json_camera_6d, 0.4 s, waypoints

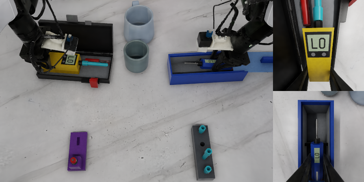R 228 -83 788, -44 44 79, -5 -88 46, 28. L -259 -94 806, 15 47 87, -10 88 -46, 44. Camera 703, -1 -47 -88
{"right": {"position": [0.228, -0.083, 0.788], "rotation": [-0.898, -0.163, -0.409, -0.051, -0.884, 0.465], "gripper": 0.028}, "left": {"position": [-0.259, -0.094, 0.806], "rotation": [0.984, 0.017, -0.177, -0.098, 0.881, -0.463], "gripper": 0.044}}

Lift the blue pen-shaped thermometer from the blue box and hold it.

{"right": {"position": [0.212, -0.082, 0.789], "rotation": [-0.862, -0.190, -0.470, -0.062, -0.880, 0.470], "gripper": 0.023}, "left": {"position": [-0.262, -0.090, 0.810], "rotation": [0.985, 0.019, -0.171, -0.096, 0.884, -0.457], "gripper": 0.038}}
